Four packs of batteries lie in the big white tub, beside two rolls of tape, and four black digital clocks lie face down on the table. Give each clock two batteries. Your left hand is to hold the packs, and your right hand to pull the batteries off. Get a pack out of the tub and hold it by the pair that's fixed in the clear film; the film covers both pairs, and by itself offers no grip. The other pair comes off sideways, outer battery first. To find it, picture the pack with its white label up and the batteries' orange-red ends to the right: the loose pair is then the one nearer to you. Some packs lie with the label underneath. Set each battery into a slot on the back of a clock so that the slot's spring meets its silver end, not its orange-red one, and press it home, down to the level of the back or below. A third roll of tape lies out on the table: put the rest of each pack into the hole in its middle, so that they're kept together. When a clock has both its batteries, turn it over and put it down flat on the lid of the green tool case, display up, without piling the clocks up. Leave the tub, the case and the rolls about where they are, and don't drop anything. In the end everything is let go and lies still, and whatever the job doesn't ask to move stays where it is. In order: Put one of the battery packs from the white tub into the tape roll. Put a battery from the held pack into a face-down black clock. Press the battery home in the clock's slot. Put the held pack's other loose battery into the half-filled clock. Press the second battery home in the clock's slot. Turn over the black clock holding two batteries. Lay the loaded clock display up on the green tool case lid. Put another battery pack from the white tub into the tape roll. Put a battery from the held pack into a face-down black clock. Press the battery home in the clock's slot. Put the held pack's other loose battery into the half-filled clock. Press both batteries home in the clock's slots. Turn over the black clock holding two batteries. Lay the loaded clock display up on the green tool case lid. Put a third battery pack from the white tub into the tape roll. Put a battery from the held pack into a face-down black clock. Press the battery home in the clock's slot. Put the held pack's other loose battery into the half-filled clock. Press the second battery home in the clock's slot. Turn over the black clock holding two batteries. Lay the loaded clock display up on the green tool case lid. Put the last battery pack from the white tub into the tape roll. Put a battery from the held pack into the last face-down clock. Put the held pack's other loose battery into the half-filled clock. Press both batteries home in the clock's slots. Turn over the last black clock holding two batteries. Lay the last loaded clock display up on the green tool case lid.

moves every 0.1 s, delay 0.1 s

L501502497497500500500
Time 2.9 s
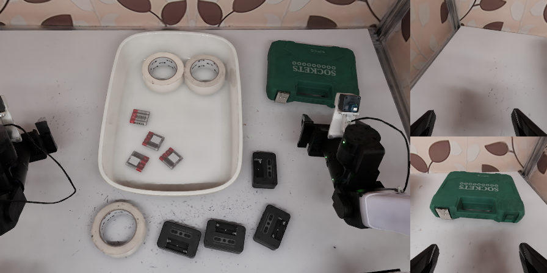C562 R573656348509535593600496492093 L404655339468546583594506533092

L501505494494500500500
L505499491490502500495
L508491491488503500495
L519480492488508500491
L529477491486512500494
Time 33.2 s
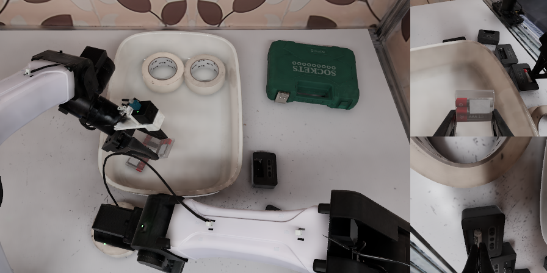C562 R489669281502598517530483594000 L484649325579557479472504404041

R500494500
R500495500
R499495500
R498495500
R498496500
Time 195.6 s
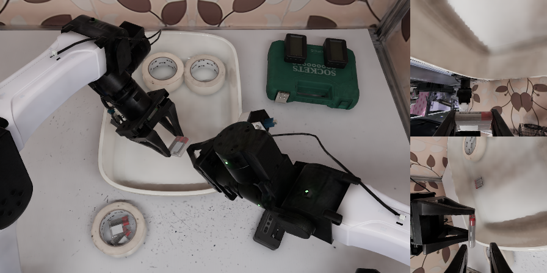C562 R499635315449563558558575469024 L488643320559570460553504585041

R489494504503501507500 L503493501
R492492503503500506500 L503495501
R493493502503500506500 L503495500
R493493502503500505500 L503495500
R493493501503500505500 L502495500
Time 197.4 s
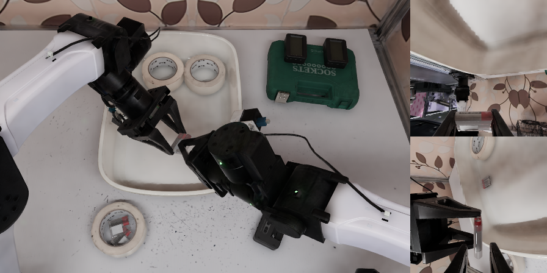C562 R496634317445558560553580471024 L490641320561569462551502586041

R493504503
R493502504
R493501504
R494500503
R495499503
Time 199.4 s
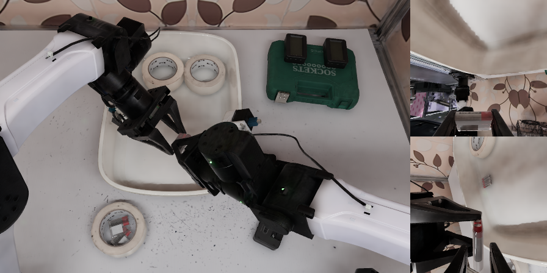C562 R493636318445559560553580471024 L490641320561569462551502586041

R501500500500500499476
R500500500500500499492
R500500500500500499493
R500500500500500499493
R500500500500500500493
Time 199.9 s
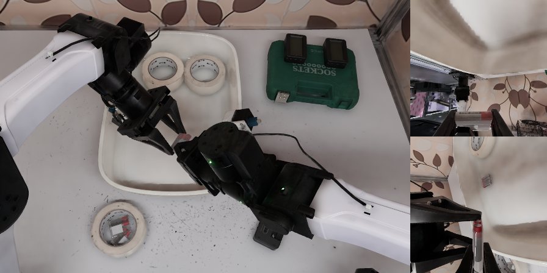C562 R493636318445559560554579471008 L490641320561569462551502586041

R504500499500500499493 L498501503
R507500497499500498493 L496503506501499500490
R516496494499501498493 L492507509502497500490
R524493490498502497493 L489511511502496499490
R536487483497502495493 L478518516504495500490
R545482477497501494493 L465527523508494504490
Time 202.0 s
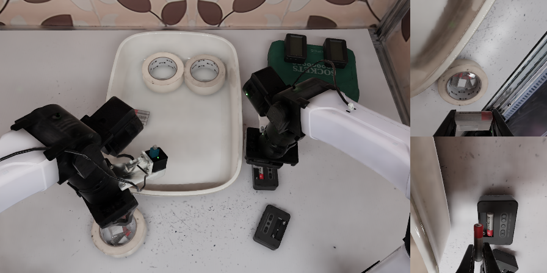C562 R533665323493600505599508493008 L466653292509599491550488414041

R504512484492500500493 L501541506520550504490
R504510484492500500493 L501532507513531502490
R505510484492500500493 L501524507508516501490
R505510484492500500493 L503512510506506500490
R505510484492500500493 L504506510504502499490
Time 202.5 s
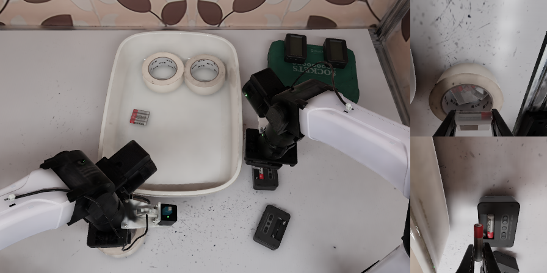C562 R533666322493600504599508493008 L465667289501600501503501400041

R504509485493500500493 L504503509503501500490
R503505489495500500493 L503503507
R502502493497500500493 L502503507
R501500497 L502503507
L502502506
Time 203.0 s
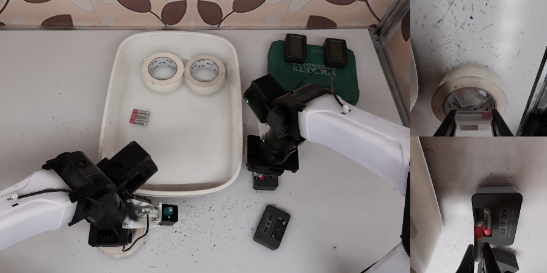C562 R534668319493600498599507493008 L465668290501600502501502400041

L502501505
L501500503
L501499502
hold
hold
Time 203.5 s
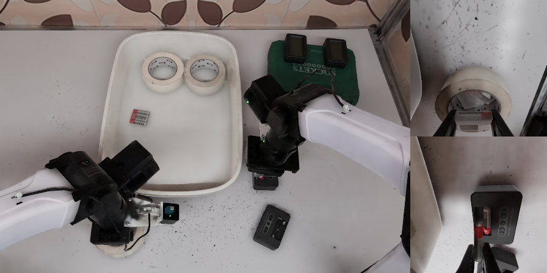C562 R535668319493600498599507493008 L466668291500600504501504400041

hold
R499502503 L502501501501500499490
R498505505502500501493 L504503502
R498508504 L503506502
R498511504 L502509501
R498510505 L500510499
R497509506 L497510496
R497507506 L496509495
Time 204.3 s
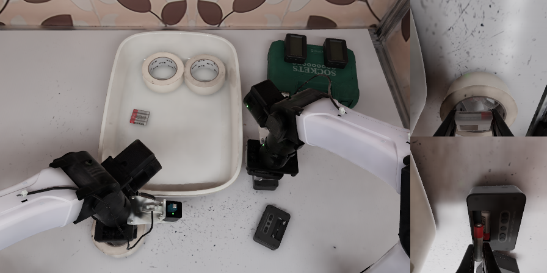C562 R535671318493600497600507493008 L467670292502600506501506400041

R498506505 L496507495
R498504507 L497505496
R498503509503500500493 L497505496
R498502510504500500493 L496505495
R498500512505500500493 L496505495
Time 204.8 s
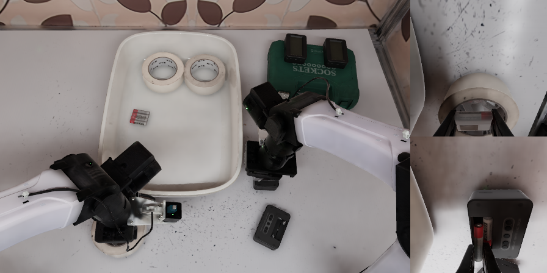C562 R535673318492600498599507493008 L467670292502600506501506400041

R497499512505500501493 L496504495
R497499513506500501493 L498501497
R497499513506500501493
R497499512505500500493
R498499511505500500493
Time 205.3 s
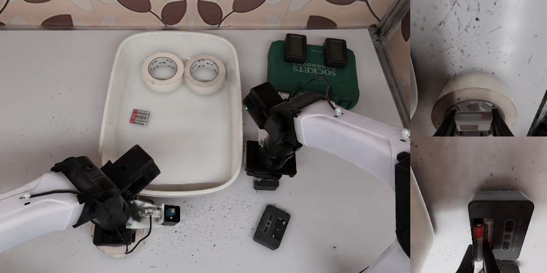C562 R535673319492600498599508493008 L466672291501600505501505400041

R498499511505500500493
R498499510504500500493
R499499506
R500499503
hold
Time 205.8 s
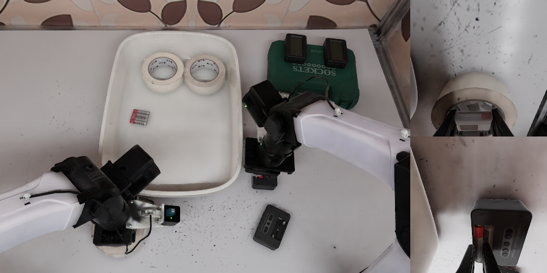C562 R534673321492600502599508493008 L466672291501600505501505400041

hold
hold
hold
hold
hold
hold
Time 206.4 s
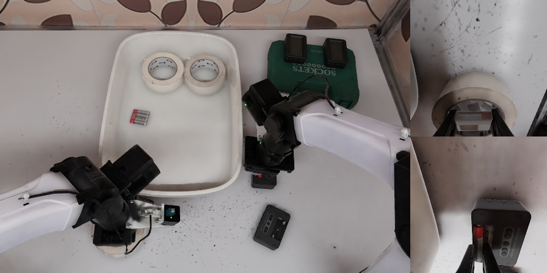C562 R534673322492600503599509493008 L466671291501600505501505400041

R500500498
R500500498500500500514 L500500500499500500514
R500500498500500500507 L500500500499500500506
R500500498500500500505
hold
hold
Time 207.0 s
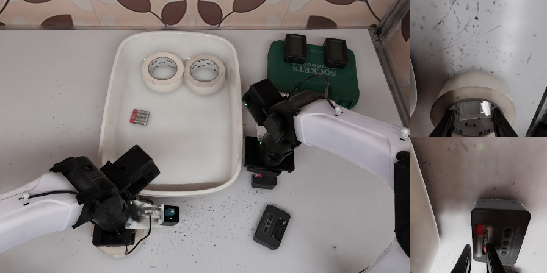C562 R534673322492600503599508493015 L466671291501600505501505400047

hold
hold
R502496497499501500500 L501499500
R503492495498501499500 L500498499499500501500
R501490494499500500500 L499493497
R498487495 L497488496498500502500
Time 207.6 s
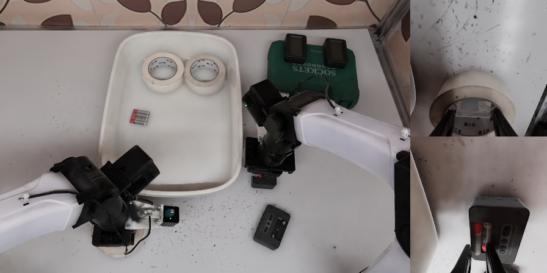C562 R534673321493600501600507493015 L465671290500600504501504400047

R497487499503500501500 L496477496498500502500
R497488501503500502500 L496469496498500502500
R497491501503500502500 L496473496
R497493501 L496475496
R497494501 L496479496
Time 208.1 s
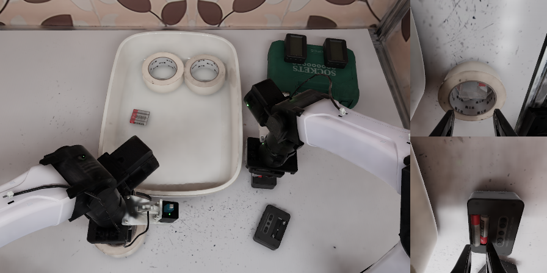C562 R535671320493600501599507493015 L465664290499600502501502400047

R497494500 L499479498500500500500
R497495500 L500480500
R498496500 L500483499
L501486500
L502488502501500498500
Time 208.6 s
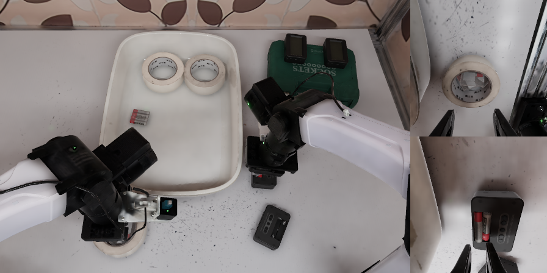C562 R534670320492600503599509494015 L465657290498600502501502400047

L503489503502500498500
L504489504503500497500
L505488504503500497500
L504490504502500497500
L503492502
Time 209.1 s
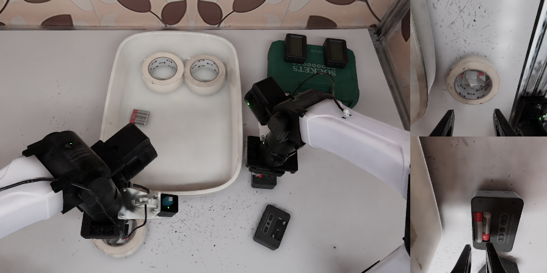C562 R534670320492600503599509493015 L466655291499600503501503400047

L502495501
L502495501
L502495501
L502495501
L502496501
L501497501
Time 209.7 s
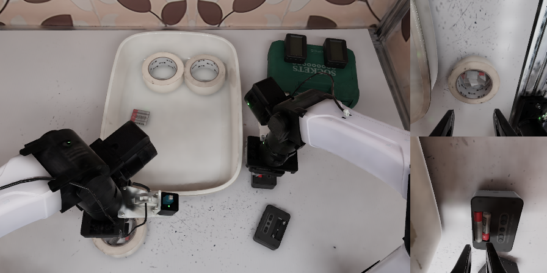C562 R534670320492600503599509493015 L466653291500600504501504400047

hold
hold
hold
hold
R499500500500500500491
R500501500500500500491
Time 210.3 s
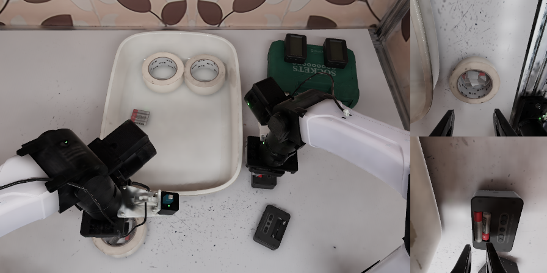C562 R534670320492600503599509493015 L466653291501600504501504400047

hold
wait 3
R499505500
R499509499
R499511499499500499500
R500514497
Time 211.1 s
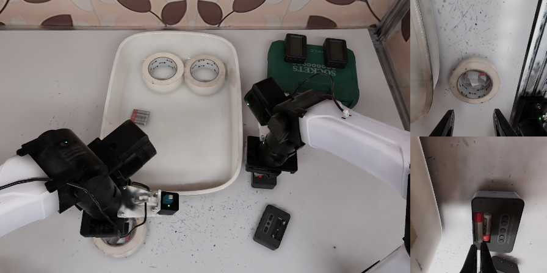C562 R534670320491600503599509493003 L466653291501600504501504400047

R501515500
R502518502500500498500
R505523500498501495500
R508528499497501493500
R516539488491501489500
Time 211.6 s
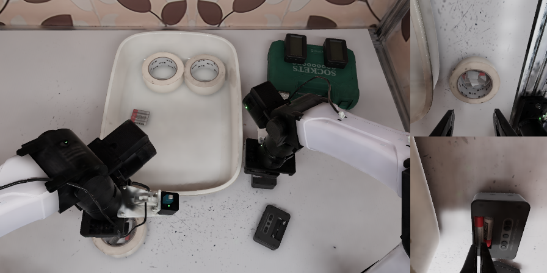C562 R534672320491600504599509493003 L466653291501600504501504400047

R523551478485500484500
R523547478486500485500
R522543477487500486500
R522541478489500487500
R522541478489500488500
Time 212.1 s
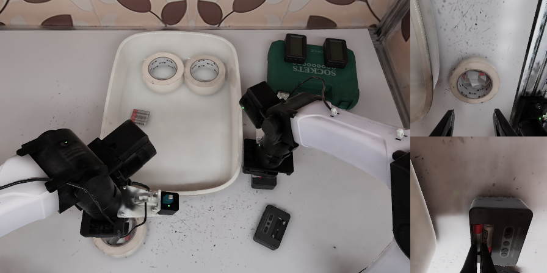C562 R534674321494600502600506493002 L466653291501600504501504400047

R522541478489500488500
R521540478489500488500
R521540479489500488500
R521540479489500488500
R517527484492500492500
R513514489496500495500
R507504493498500499500
R501491499501500503500
R502482499
R502473498
R503471499
R504474501499499500500
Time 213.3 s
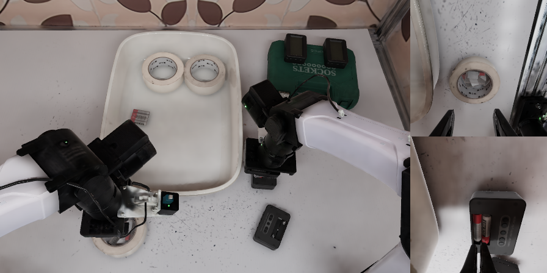C562 R534671320493600502600507493002 L466653291501600504501504400047

R507483506499498500500
R510490511500498500500
R512495515500499501540
R511498515500499501540
R509502516500498501540
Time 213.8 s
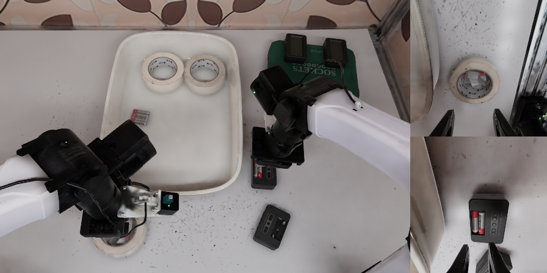C562 R537664323492600504599508493031 L466653291501600504501504400047

R507507516500498501532
R505513513499498501523
R503516512500499501507
R501517510
R500519508
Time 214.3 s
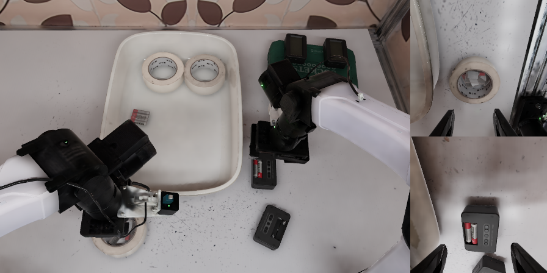C562 R539666327492600504599508493073 L466653291501600504501504400047

R501522504
R501524502
R501520501
R501518502
R501516502
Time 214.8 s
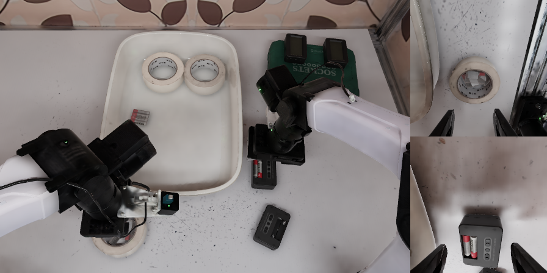C562 R539671328491599505599509493073 L466653291501600504501504400047

R502518501
R502517500
R503516498
R503516497497499500500
R503514497497499500500
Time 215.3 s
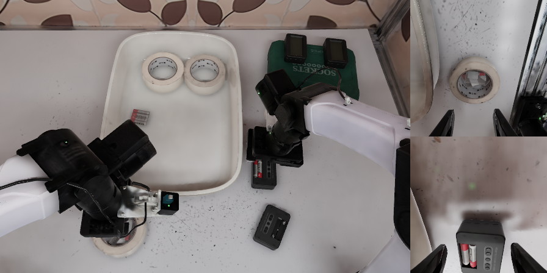C562 R539674329491599506599509493073 L466653291501600504501504400047

R503512498497499500500
R503510498
R503510498
R503510498
R503509498
R502508498
